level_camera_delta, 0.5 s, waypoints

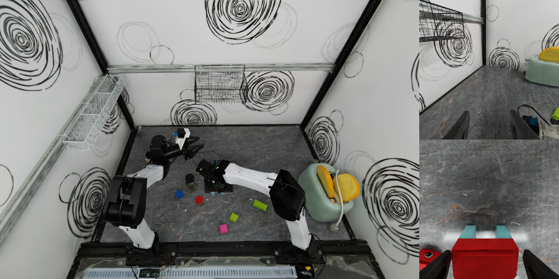R 42 838 396, 3 97 23, 100 -4 3, 84. L -49 649 531, 91 1 41, 41 -2 -91, 49. Camera 894, 0 76 65, 100 0 0

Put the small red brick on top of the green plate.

R463473463505517502501 L500500500500500500501
